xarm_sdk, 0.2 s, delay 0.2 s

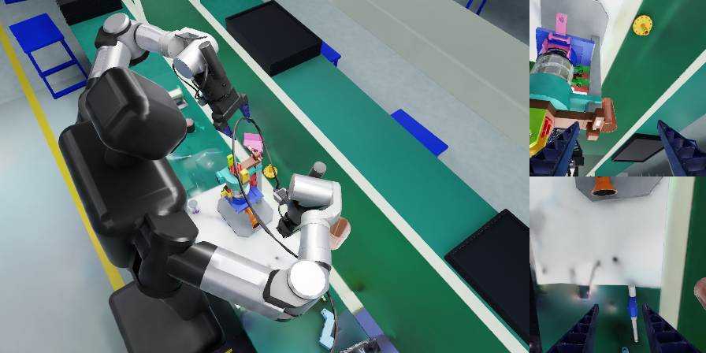R 334 -217 199, -14 17 -98, 99 1 -14, 44. L 364 115 363, 21 -29 -93, 91 39 9, 79. Camera 26 -536 1228, 29 45 -84, 83 -55 0
right.set_servo_cartesian([333.7, -217.0, 199.5, -171.9, -9.9, 89.4])
right.set_gripper_position(362)
left.set_servo_cartesian([363.8, 115.4, 363.0, 174.7, 20.5, 111.4])
left.set_gripper_position(650)

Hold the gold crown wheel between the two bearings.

right.set_servo_cartesian([334.8, -247.5, 160.0, -175.0, -0.2, 92.3])
right.set_gripper_position(355)
left.set_servo_cartesian([392.7, 136.2, 318.4, 174.7, 22.7, 120.6])
left.set_gripper_position(655)
